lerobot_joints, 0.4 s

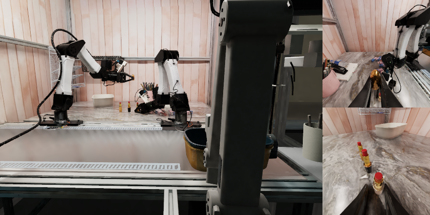R joints 27 117 26 66 -34 -14, 306 -43 14, 42 84 -34, 89 -45 -2, 37. L joints -23 102 58 32 68 11, 334 -7 220, -2 -100 -9, -100 2 0, 19. Camera -974 -237 278, 98 3 -19, 3 -100 0
{"right_j1.pos": 26.8, "right_j2.pos": 117.4, "right_j3.pos": 26.2, "right_j4.pos": 66.4, "right_j5.pos": -34.1, "right_j6.pos": -13.6, "right_grip.pos": 39, "left_j1.pos": -23.2, "left_j2.pos": 101.6, "left_j3.pos": 58.4, "left_j4.pos": 31.9, "left_j5.pos": 67.6, "left_j6.pos": 11.2, "left_grip.pos": 20}

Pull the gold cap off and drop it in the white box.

{"right_j1.pos": 22.9, "right_j2.pos": 107.8, "right_j3.pos": 20.6, "right_j4.pos": 62.5, "right_j5.pos": -36.8, "right_j6.pos": -15.2, "right_grip.pos": 40, "left_j1.pos": -16.6, "left_j2.pos": 99.4, "left_j3.pos": 62.3, "left_j4.pos": 6.7, "left_j5.pos": 56.9, "left_j6.pos": 25.2, "left_grip.pos": 0}
